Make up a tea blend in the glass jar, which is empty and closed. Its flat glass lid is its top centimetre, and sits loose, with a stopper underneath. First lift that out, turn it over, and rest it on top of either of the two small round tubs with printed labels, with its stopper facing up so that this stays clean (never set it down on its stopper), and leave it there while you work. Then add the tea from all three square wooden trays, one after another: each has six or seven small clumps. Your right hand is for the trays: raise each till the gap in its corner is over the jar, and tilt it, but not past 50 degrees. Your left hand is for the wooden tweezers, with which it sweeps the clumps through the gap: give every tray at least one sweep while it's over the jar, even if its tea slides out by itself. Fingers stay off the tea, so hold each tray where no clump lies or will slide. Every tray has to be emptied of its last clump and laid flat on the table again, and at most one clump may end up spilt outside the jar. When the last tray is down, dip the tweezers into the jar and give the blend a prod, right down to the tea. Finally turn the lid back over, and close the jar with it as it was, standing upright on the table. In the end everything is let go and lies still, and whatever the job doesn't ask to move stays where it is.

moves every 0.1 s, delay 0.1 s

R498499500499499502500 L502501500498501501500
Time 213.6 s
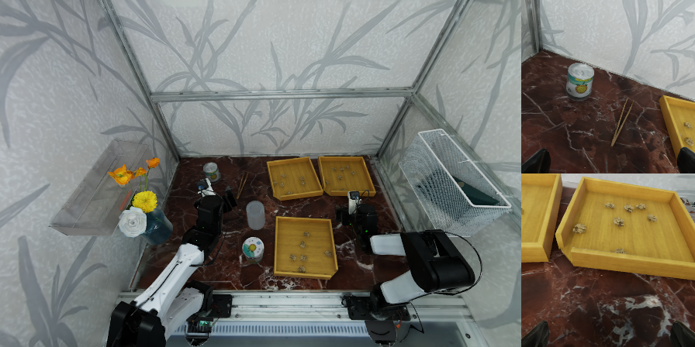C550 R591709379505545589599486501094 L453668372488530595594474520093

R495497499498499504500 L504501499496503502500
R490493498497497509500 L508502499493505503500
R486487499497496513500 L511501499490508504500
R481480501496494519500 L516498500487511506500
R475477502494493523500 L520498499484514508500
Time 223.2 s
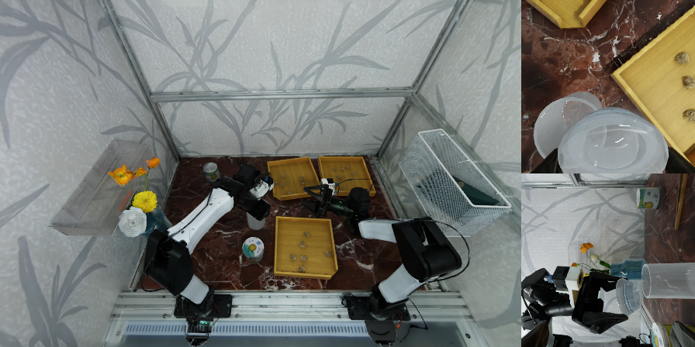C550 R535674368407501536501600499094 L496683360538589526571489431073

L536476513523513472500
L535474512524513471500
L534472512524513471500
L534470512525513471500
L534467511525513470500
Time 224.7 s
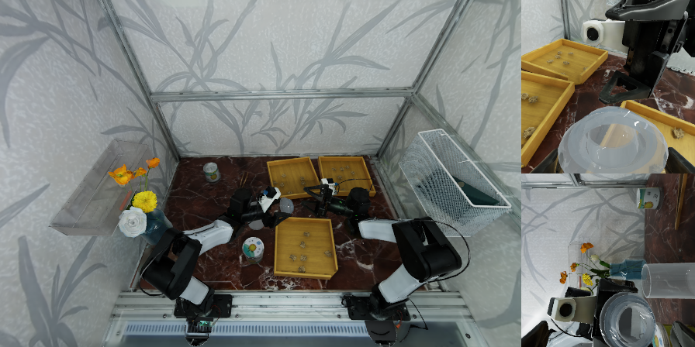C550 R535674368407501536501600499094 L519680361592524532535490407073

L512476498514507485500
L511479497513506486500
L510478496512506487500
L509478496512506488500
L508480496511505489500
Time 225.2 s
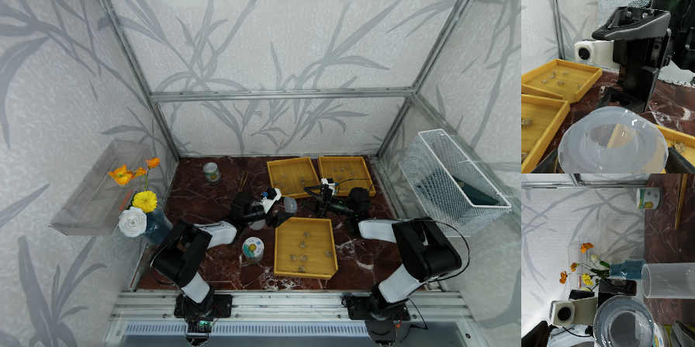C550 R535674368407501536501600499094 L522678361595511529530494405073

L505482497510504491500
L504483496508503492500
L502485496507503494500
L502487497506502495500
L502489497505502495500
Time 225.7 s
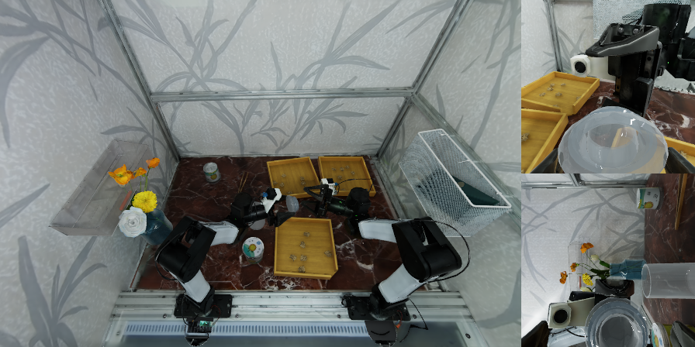C550 R535674368407501536501600499094 L524676360596505527527496404073

L502489497505502496500
L501490498505502496500
L501492498504501497500
L500494499503500498500
L500497500
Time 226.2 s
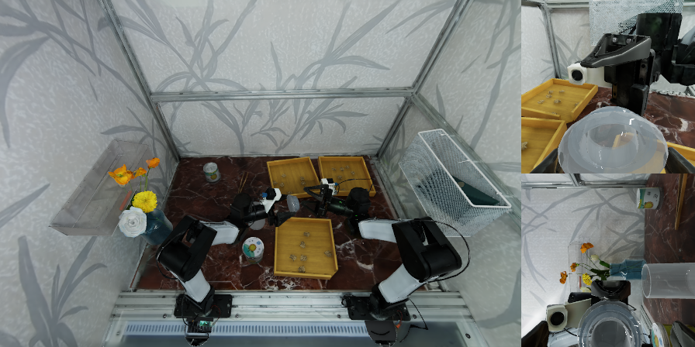C550 R535674368407501536501600499094 L524674360597501526526499403073

hold
hold
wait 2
R496499497500499500500
R491498493500497500500
R485498488500495500500
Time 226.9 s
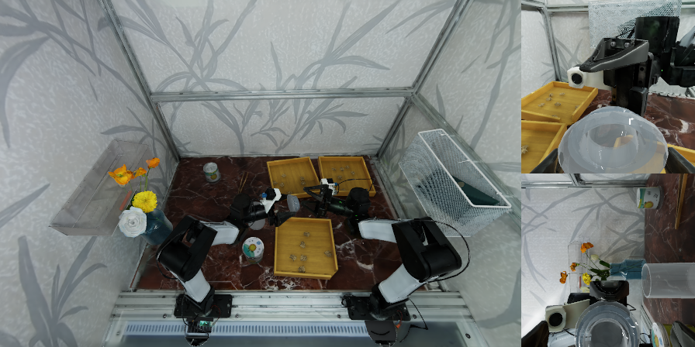C550 R534674367406501535501600499094 L524673360597500526526500403073

R483497486501494501500
R485496487501495501500
R491496491501497501500
R493495493501498501500
R493495494502498501500
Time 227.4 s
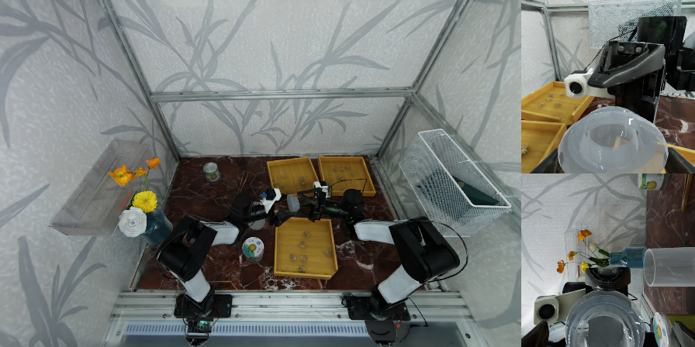C550 R528674362404501528501600499094 L524673360597500526526500403073

R493494494502498501500
R493495494502498501500
R495495496
R495494496502499501500
R495494495502498501500
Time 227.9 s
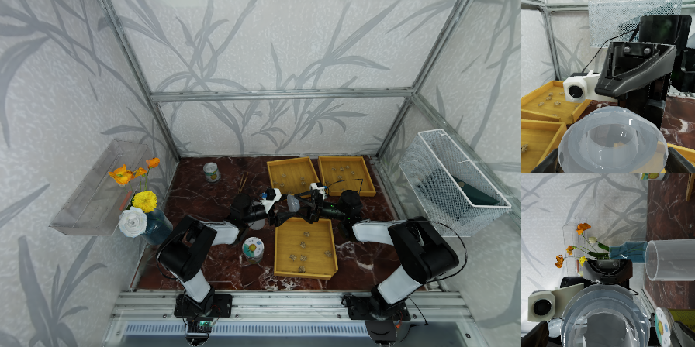C550 R525674360403502524501600498094 L524674360597501525526499403073

R496495497
R498495498
R499494500
R500494500
R500495500
R500495500
R500495500
R500495500
R500495500
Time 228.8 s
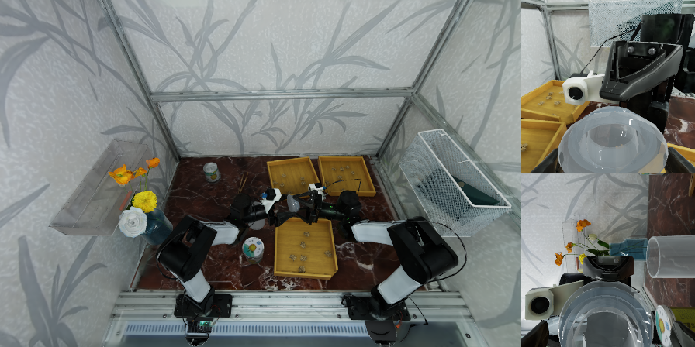C550 R524674359403501523501600499094 L524674360597501525526499403073

R500495500
R500496500
R500497500
R500497500
R500497500
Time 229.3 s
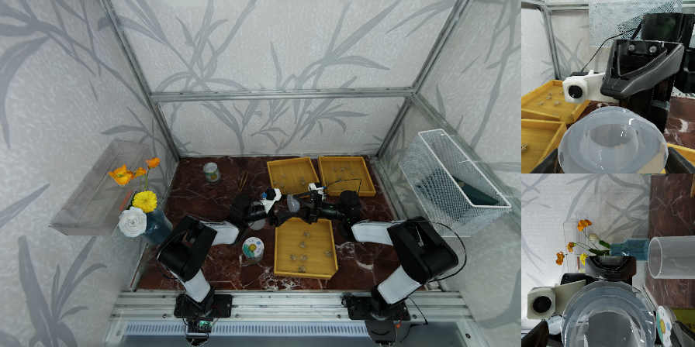C550 R524674359403501523501600500094 L524674360597501526526499403073

R500498500
R500498500
R500498500
R500498500
R500498500
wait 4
R500500501500500500495
R500500501500500500495
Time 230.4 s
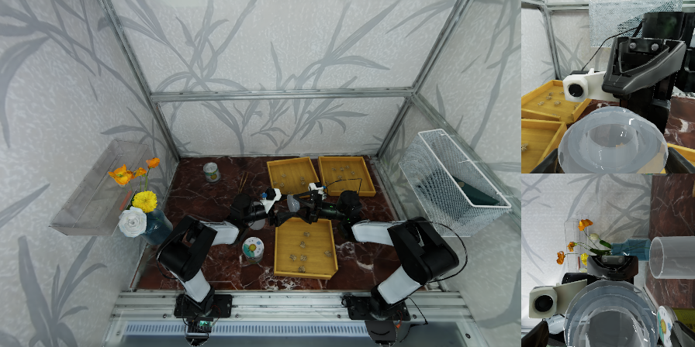C550 R524673359403500523500600500093 L524674360597501526526499403073

R500500501500500500490
R500500501500500500490
R500500501500500500490
R500500501500500500490
R500500501500500500490
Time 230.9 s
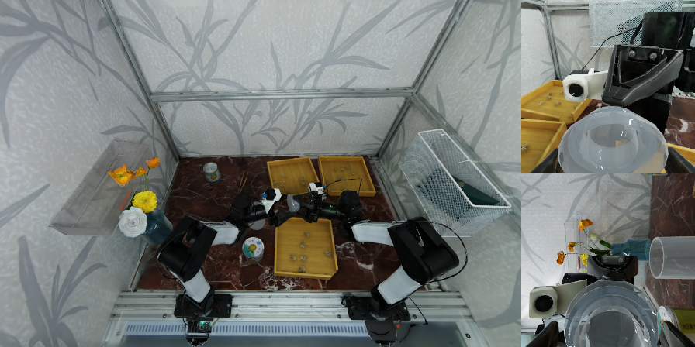C550 R524673359403500523500600500076 L524674360597501526526499403073

R500500500500500500490
R500500500500500500490
R500500500500500500495
R500500500500500500495
R500500500500500500495
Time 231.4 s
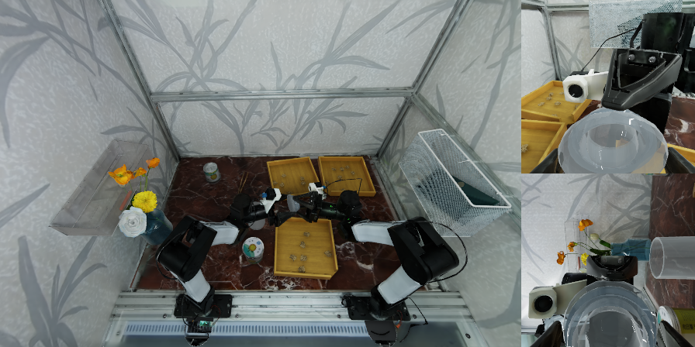C550 R524673359403500523500600500073 L524674360597501526526499403073

R500500500500500500505
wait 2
L500500500500501500520
L500500500500501500520
L500500500500500500513
hold
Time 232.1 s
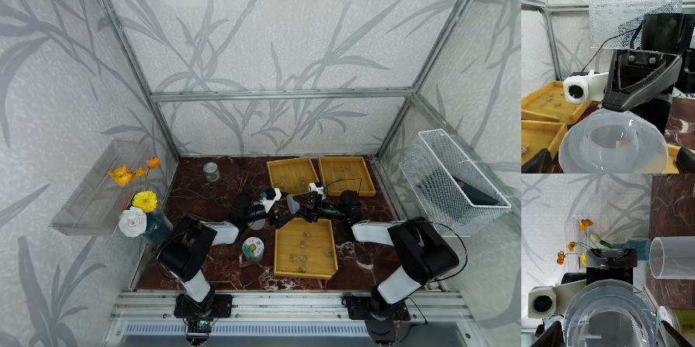C550 R524673359403500523500600500073 L524673360597501526526499403092

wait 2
L493501498
L486501496
L473502495499499501500
L461506495497498502500
L458511506493493505495
L462516514489489508495
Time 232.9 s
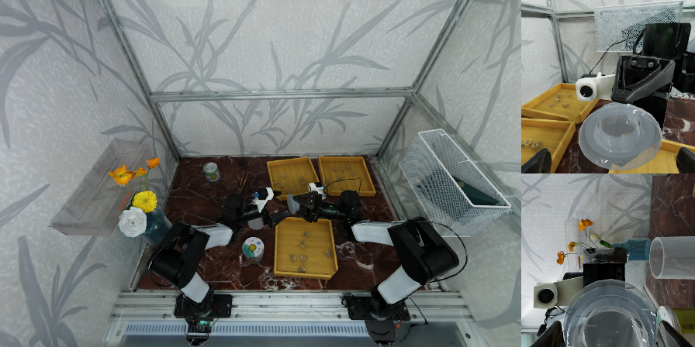C550 R524673359403500523500600500073 L514670360595499531531501405091

R498500499501500498500 L468523523485486511490
R497501497503499497500 L469528529483483513492
R497501497503499497500 L478526525485486511495
R495499495506498495500 L477524528486484512492
R493499493509496492500 L474523530485482512495
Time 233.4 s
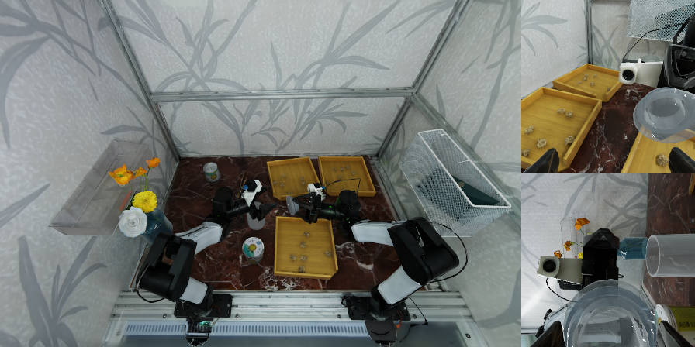C550 R523675358402503522503600500073 L504673369589512545546493411077

R494498493509497493500 L477520525488485510500
R491500490512495490500 L473519528488483511492
R489505488513494487500 L471522529486482512495
R491506490511495489500 L475518524488485510495
R490506488513494487500 L473520527487483511492
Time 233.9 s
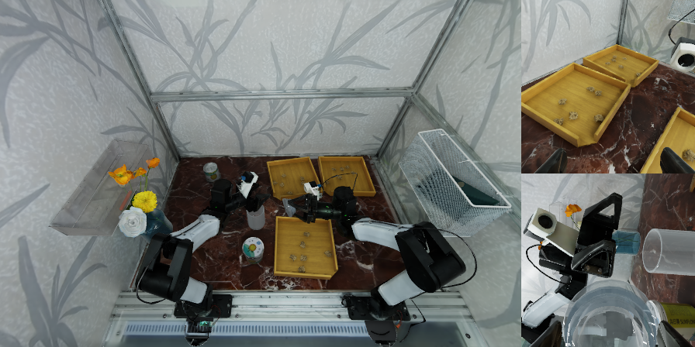C550 R519673354402511515513598513073 L496674381576526560564490424069

R490510487514494485500 L471527528485482512495
R491508489511495487500 L475526524486485511500
R491507488513494486500 L471529527485483512492
R491509487514494484500 L469532528484482513495
R493508489512495486500 L474529522486485511495
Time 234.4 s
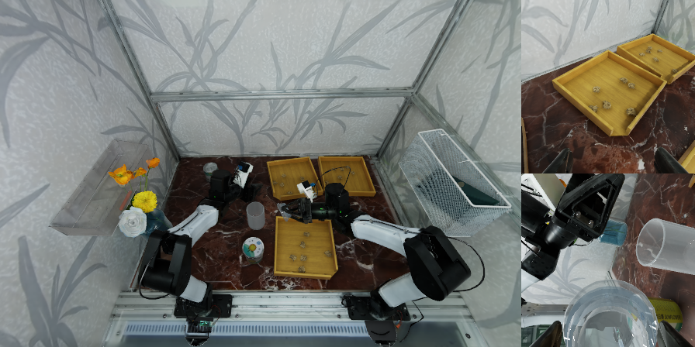C550 R515675351403522511524593526073 L489676389563538568576489436058

R492507487513494485500 L470529524485483511490
R492509486514493484500 L467530526484481512495
R494507489512494487500 L473527522486484510490
R493507487514493486500 L469528523485483510490
R493509486515493484500 L467530523483481511490
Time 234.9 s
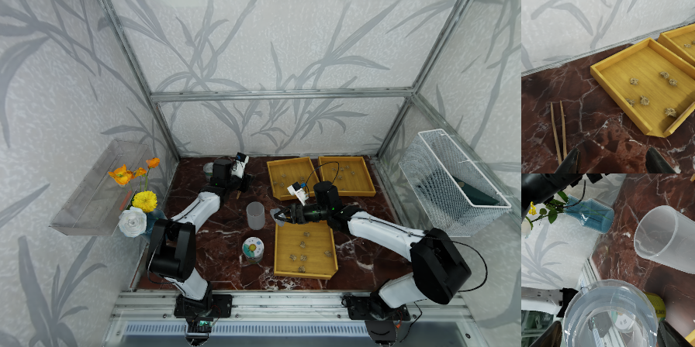C550 R510677346407536507536583542073 L481678400544551574588493452044

R489508483517491481500 L464533528482479511493
R488507482518490480500 L464537527482479511500
R490510484518491480500 L467551517483481510500
R492515485517492479500 L472561511484484509500
R497517490512494483500 L478554504487489506500
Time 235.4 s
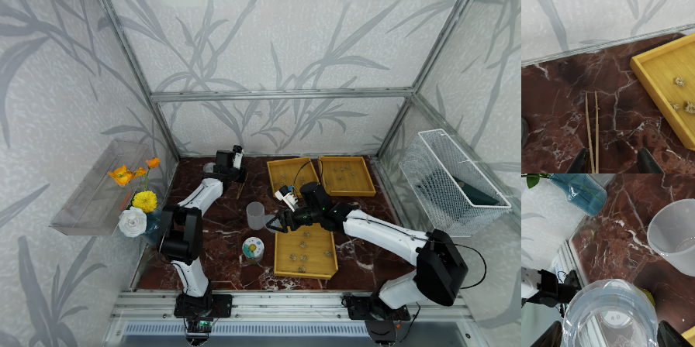C550 R504677340414551506543564563074 L472684412523563574596498471035

R497518491512494482500 L484552501491492504500
R495519491513494481500 L488550499494495503500
R490518487515492478500 L491551498495496502500
R489517485517491478500 L492555498495497502500
R491518488517492477500 L493548498496497501500
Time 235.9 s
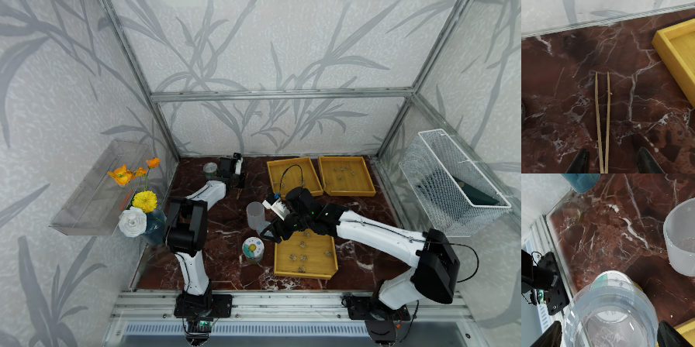C550 R499679334425565509546543577074 L469698413517569571597500477035

R494519490517493477500 L493538498497497501500
R496520492515494478500 L493527499497497501500
R497519493514494479500 L493522499497497501500
R499519494513495481500 L493521497496497501500
R500518496511495483500 L493522496496497501500
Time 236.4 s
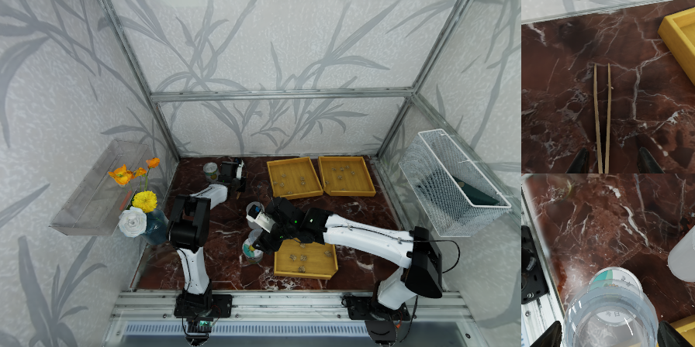C550 R493681328438577516544517588074 L469704413517568571597500477035

R503516498508497487500 L493523495495497502500
R503515500506498489500 L492524495495498502500
R503514500506498490500 L493523494494498502500
R501513499505498491500 L495516495496499501500
R501514499503498493500 L497506498
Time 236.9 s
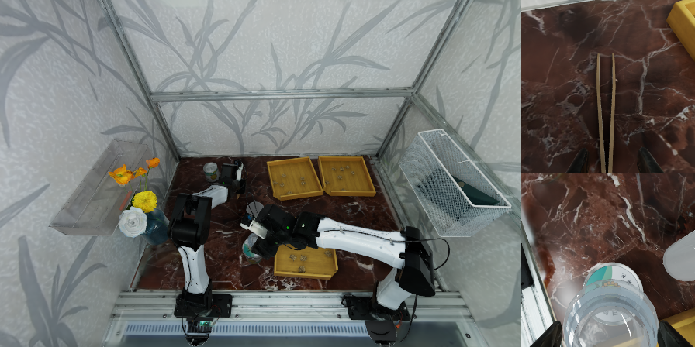C550 R492684326446582521540503591074 L467710412514571569598500479035

R503516501502499494500
R504517502501500495500
R503516501501500495500
R503516501500500495500
R503516500500499495500
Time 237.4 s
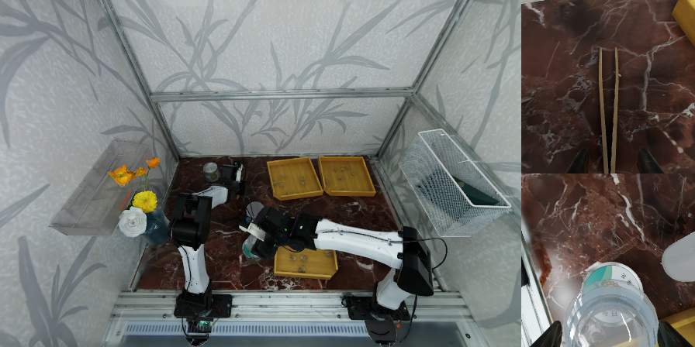C550 R492685326448582522540501592074 L467710412514571569598500480035

R503516500500499496500
R503514500500499496500
R503514500500500496500
R503513500500500496500
R503511500500500497500
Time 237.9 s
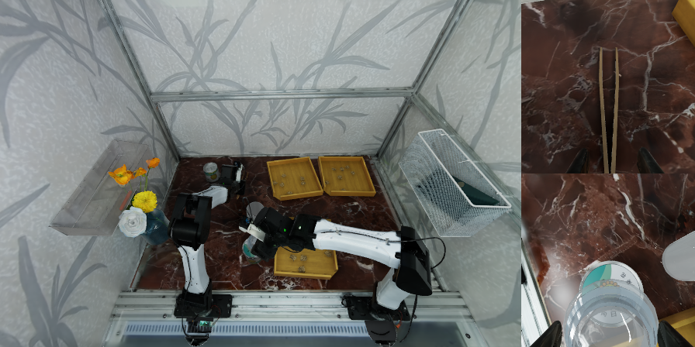C550 R492687326449583522540500592074 L467710412514571569598500480035

R502506499
R500501500
R499498500
R499497500
R499498500
R499498500
R499498500
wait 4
R496501502
R492505503499500499500
R487510505
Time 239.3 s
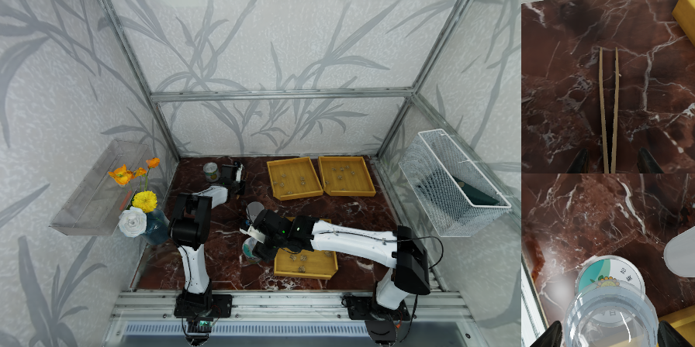C550 R492690326451584522540499592074 L467710412514571569598500480035

R484513507499500498500
R486509506499500498500
R489507504
R492505503499500499500
R495504502
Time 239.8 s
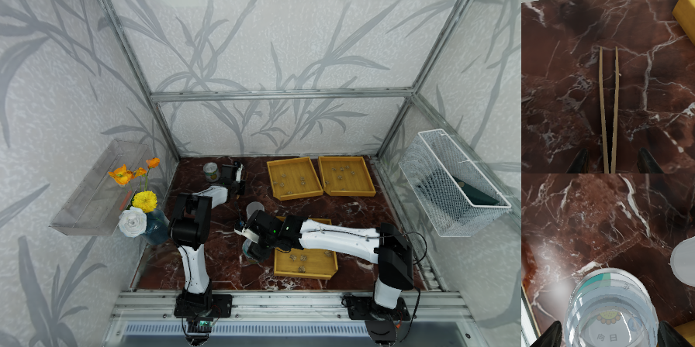C550 R488695328454586521540499592074 L467710412514571569598500480035

R496506502499500498500
R497507501
R498506501499500498500
R498506501
R498507501499500498500
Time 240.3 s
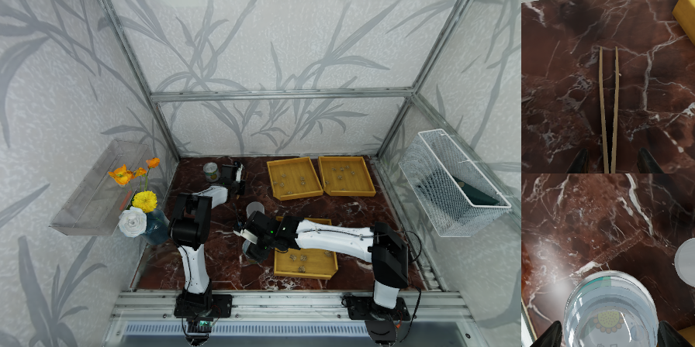C550 R488698328456588520540499592074 L467710412514571569598500480035

R499504501
R498502501
hold
hold
R499500501499500499520
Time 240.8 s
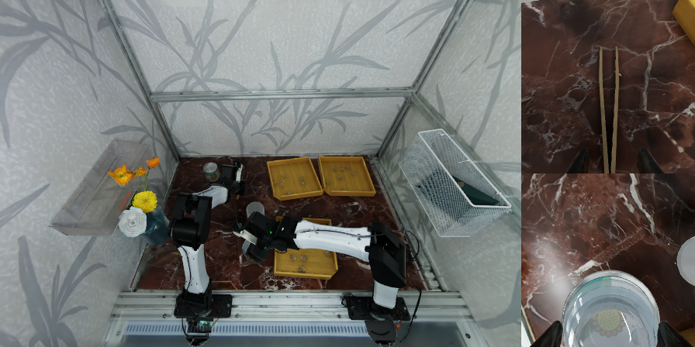C550 R488699328457588520539499592074 L467710412514571569598500480035

R499500501499500499520
R500501500499500499513
R503505498
R505507498
R504506498
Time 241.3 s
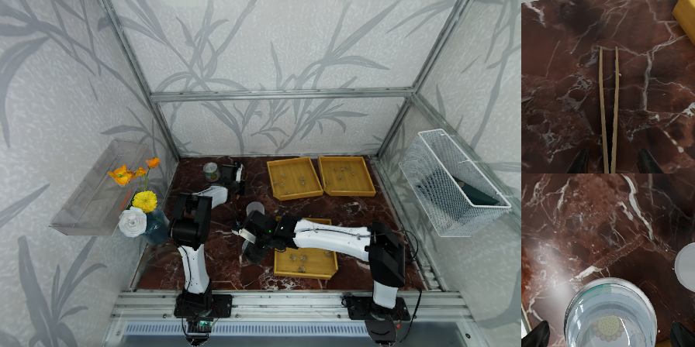C550 R486698329455587520540499592092 L467710412514571569598500480035

R506498497
R507491497
R511478499
R514464501500499501500
R524467510501497505495
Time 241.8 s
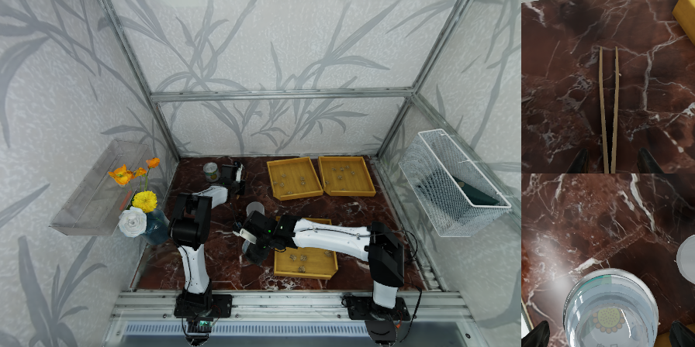C550 R488698328459590518539499592092 L467710412514571569598500480035

R533472519503494507495
R537480522503494508491
R534490523503492509490
R529496522503489510490
R528497521503487511491
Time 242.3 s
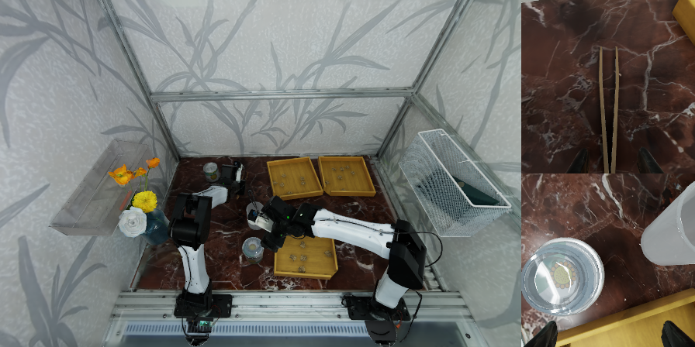C550 R502694337456588518537499593079 L467710412514571569598500480035

R518492515503489511494
R517489516504489512490
R519489517505488513490
R525492520505487513492
R520491516505490511500
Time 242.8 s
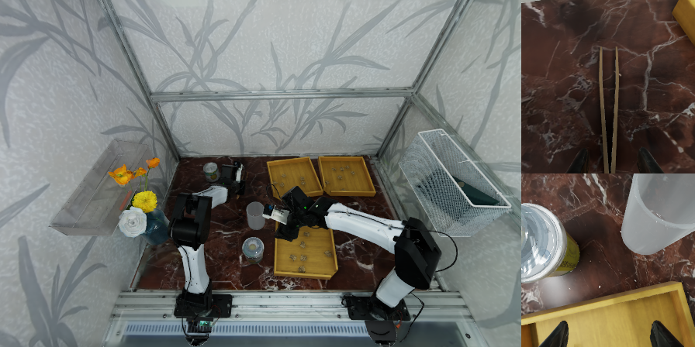C550 R513697345448584514529502596063 L467710412514571569598500480035

R519491515505489511490
R519491514505487512495
R526494518505487512493
R530496521505488512490
R528499519504487511495
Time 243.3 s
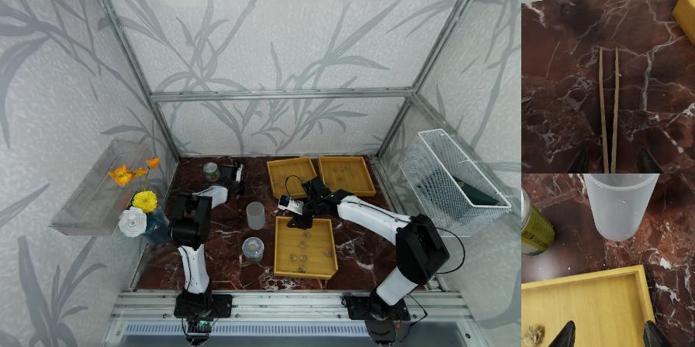C550 R525697356440579513522501597051 L467710412514571569598500480035

R520502511503487510490
R516506507501487508490
R513503505501488508490
R512501505501490508500
R507497503501492507500
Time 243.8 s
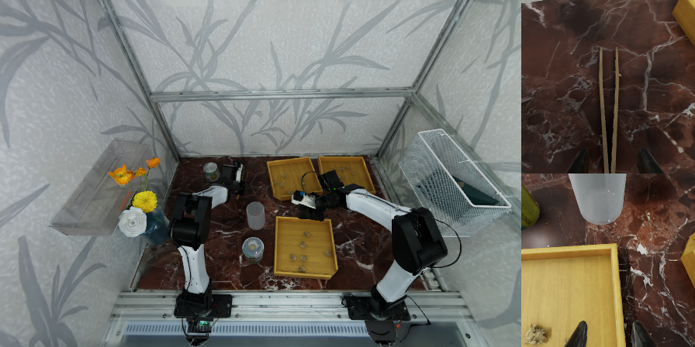C550 R536701364433574509512499599034 L467710412514571569598500480035

R503499500500494506500
R501501499500495505500
R500503497499495505500
R501504498499496505500
R500502499499497505500
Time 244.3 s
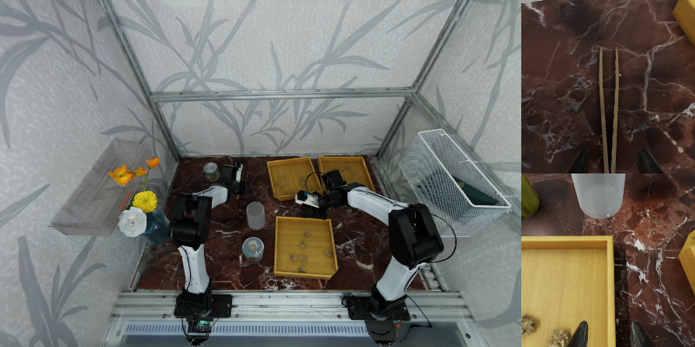C550 R537703365431572507508498600034 L467710412514571569598500480035

R499502498499498504500
R498503497500498504500
R498504497500499504500
R499504496499499504500
R499504495498499504500
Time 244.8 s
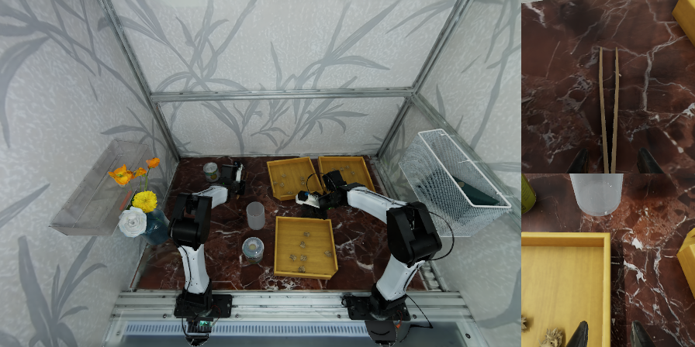C550 R538704366431572507507497600034 L467710412514571569598500480035

R499502495498499503500
R499501494498499503500
R499501494498499503500
R500501494498499503500
R500501494498499503500
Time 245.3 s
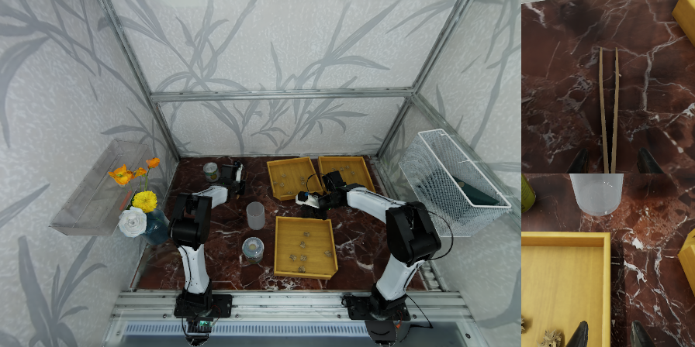C550 R537705366430571507507497600034 L467710412514571569598500480035

R499500496
R499499498
hold
hold
hold
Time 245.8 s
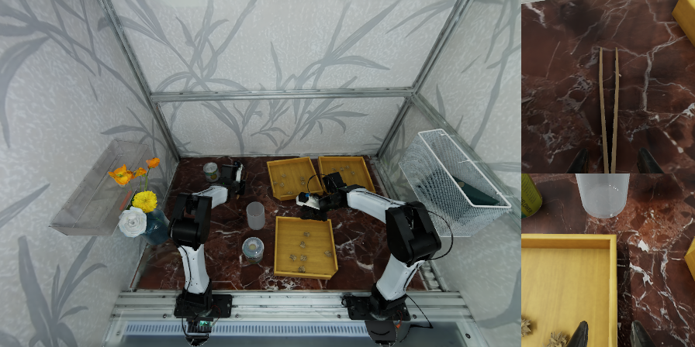C550 R537705365428569505506499600034 L467710412514571569598500480035

hold
R501504501500500500510 L500506501
R501509501500500499510 L499512502501499500500
R501518501500500499506 L498519502
R501524502 L498526502
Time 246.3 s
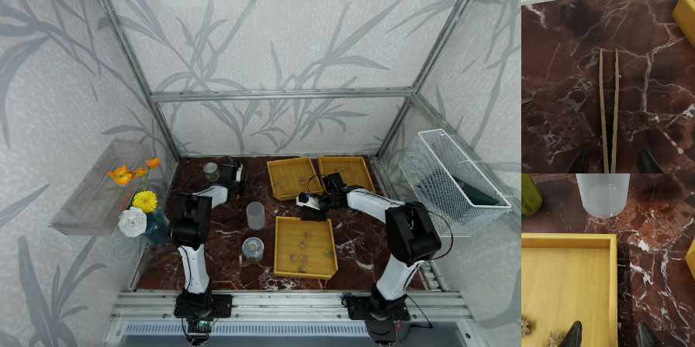C550 R537706365428569505506499600043 L467709413514570570598500480035

R501523502 L498531499
R501519504 L498538497497499500500
R501514505 L498540495496500501500
R501513504 L498537494496500501500
R500513503 L498534494496500501500
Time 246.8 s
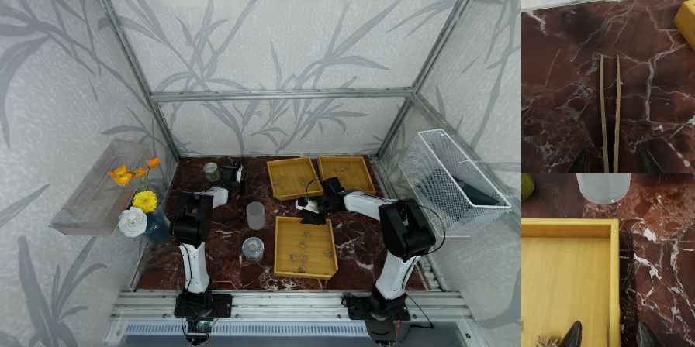C550 R537713365428570505506499600043 L467712414515568572598500480035

R500513502 L498532494496500501500
R500512502 L498532494496500501500
R500512501 L498532493495500501500
R500511501 L498531492495500501500
R500509501 L498528492495500501500
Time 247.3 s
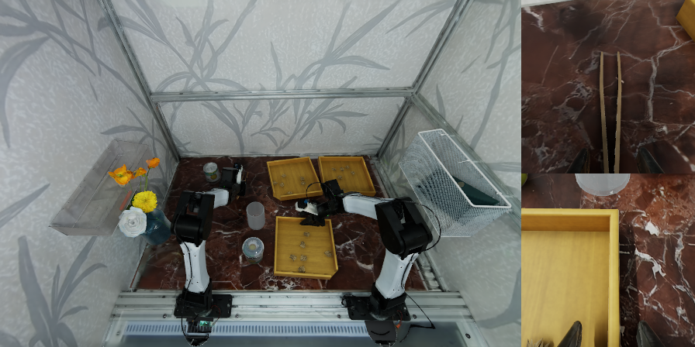C550 R538717365428570505506499600043 L467714415515567573598500480035

R501506502 L498528492495500501500
R501504501 L498528492495500501500
R500504500 L498528492495500501500
R500504500 L498525493495500501500
R501504500 L498515495
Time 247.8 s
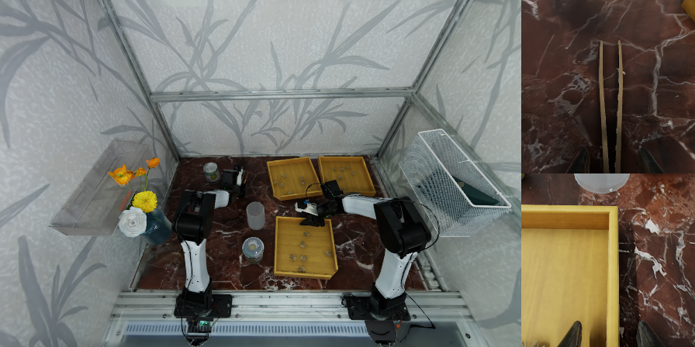C550 R537717365428569505506498600043 L467720413514570570598500480035

R501504500 L499503499
R501503500 L500498501
hold
hold
hold
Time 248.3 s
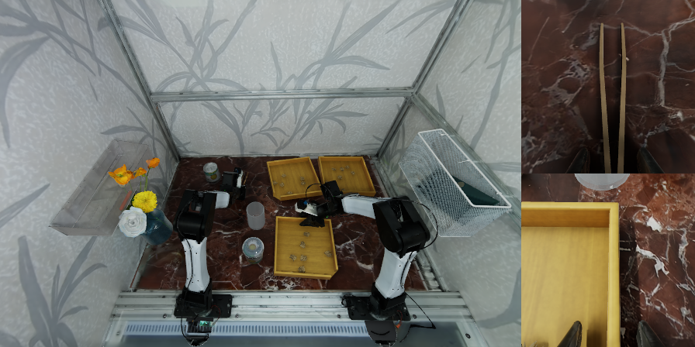C550 R537718365428570505506499600043 L467721413514570570598500480035

hold
R500500500500501499460 L500499500501500500465
R500500501500501499460 L500499500500500500465
R500500501500501500477 L500499500500500500485
R501500500500500499492 L500499500500500500492
R501500500500500499492 L500499500500500500492
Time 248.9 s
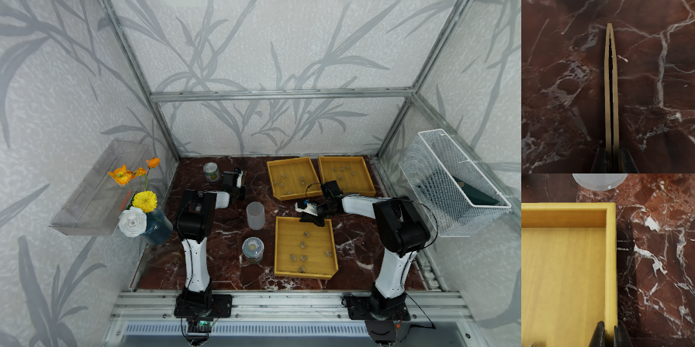C550 R538718366428569505506499600009 L467721413514570570598500480008

R500500500500500499492 L500500500500500500492
L500493500
L500486500501500500492
L500471500503500500492
L500456500505500499492
L501443495504500497492
L502439491503500495492
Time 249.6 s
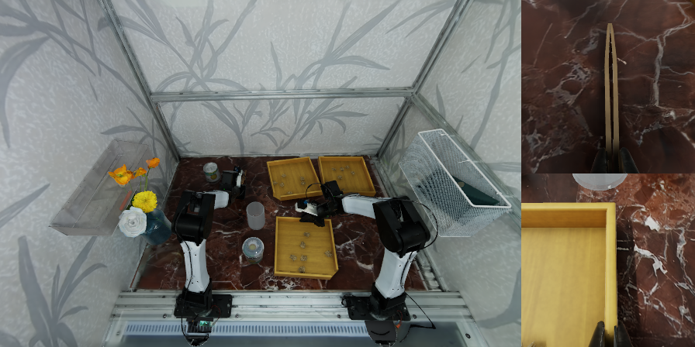C550 R538718366428570505507499600009 L467716412514570570598500480008

L502450489500500494492
L503457481496500491492
L505462474492499488492
L506465472491499487492
R501496501 L507462469490499486492
